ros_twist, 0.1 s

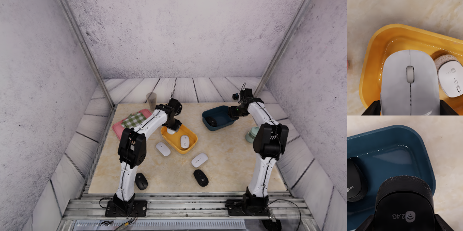R 530 -347 137, 47 1 -88, 9 -100 4, 61. L 431 70 124, 30 -14 -94, -49 -87 -3, 61. Camera -124 63 885, 65 0 -76, -1 -100 -1

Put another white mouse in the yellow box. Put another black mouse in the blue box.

right_twist: {linear: {x: 0.090, y: 0.018, z: -0.016}, angular: {x: 0.00, y: -0.07, z: 0.07}}
right_gripper: {position: 0.055}
left_twist: {linear: {x: 0.032, y: 0.005, z: -0.001}, angular: {x: 0.00, y: 0.00, z: -0.06}}
left_gripper: {position: 0.056}
